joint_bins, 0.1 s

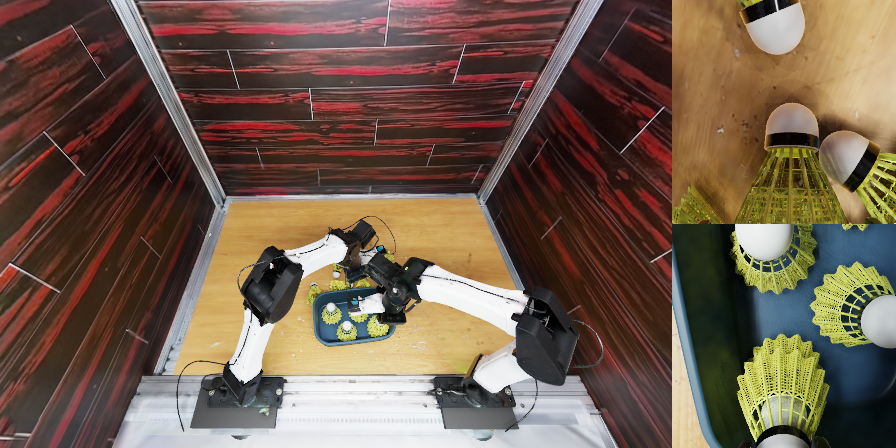R joints 48 89 63 -56 -8 -43, 175 -70 106, -2 19 -98, 100 5 -1, 24. L joints -42 123 93 -44 -2 29, 358 -2 51, 23 -15 -96, -92 -35 -16, 63. Camera -118 45 884, 63 2 -77, 0 -100 -2

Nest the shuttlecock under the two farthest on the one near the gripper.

128 128 128 128 128 128 53 128 128 128 128 127 128 156
